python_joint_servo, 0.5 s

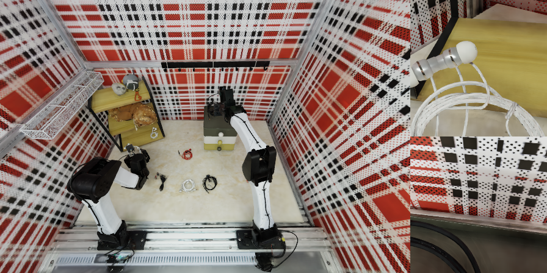R joints 16 129 131 -35 6 4, 615 -157 254, 82 10 -56, 13 -99 0, 5. L joints -8 111 30 64 -41 -11, 419 354 74, 80 55 -23, 56 -83 -2, 68. Camera -51 -69 794, 64 0 -77, -1 -100 -1
right.servo_j([0.272, 2.254, 2.285, -0.618, 0.112, 0.065])
right.gripper.move(0.005)
left.servo_j([-0.142, 1.942, 0.528, 1.110, -0.723, -0.191])
left.gripper.move(0.068)

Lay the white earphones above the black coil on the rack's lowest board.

right.servo_j([0.270, 2.247, 2.272, -0.606, 0.119, 0.068])
right.gripper.move(0.000)
left.servo_j([-0.142, 1.942, 0.529, 1.112, -0.718, -0.191])
left.gripper.move(0.027)
